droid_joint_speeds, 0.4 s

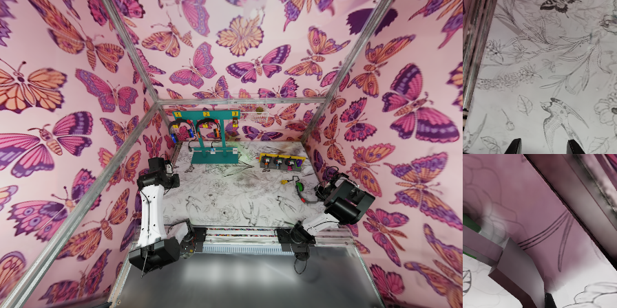R joints -45 99 58 -48 1 -3, 203 -513 18, 0 -2 -100, -67 -74 2, 7. L joints 19 62 68 -73 1 4, 218 377 216, 40 11 -91, 26 -97 0, 33. Camera -107 35 872, 63 3 -78, 2 -100 -2

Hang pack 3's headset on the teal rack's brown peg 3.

[0.11, -0.18, 0.42, -0.61, 0.01, -0.09, 1.00, 0.00, 0.00, 0.00, 0.00, 0.00, 0.00, 0.62]
